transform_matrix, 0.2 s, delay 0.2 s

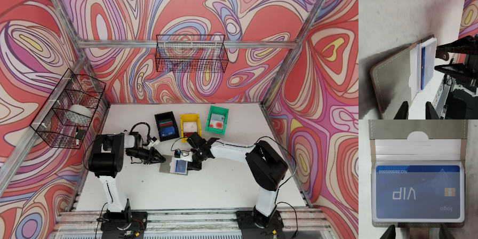R 258 5 24, 4 40 -91, 99 -13 -1, 46. L 279 147 41, -10 -87 -48, -6 -47 88, 16. Camera -130 61 878, 64 -1 -77, -1 -100 0
right matrix: 0.121 0.992 0.045 0.258 0.906 -0.128 0.404 0.005 0.407 -0.008 -0.914 0.024; gripper: 0.046
left matrix: 0.994 -0.055 -0.099 0.279 -0.113 -0.473 -0.874 0.147 0.001 0.879 -0.477 0.041; gripper: 0.016

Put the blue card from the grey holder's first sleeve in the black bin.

right matrix: 0.121 0.992 0.043 0.257 0.906 -0.128 0.403 0.005 0.405 -0.010 -0.914 0.023; gripper: 0.047
left matrix: 0.992 -0.045 -0.117 0.278 -0.125 -0.429 -0.895 0.140 -0.010 0.902 -0.431 0.047; gripper: 0.015
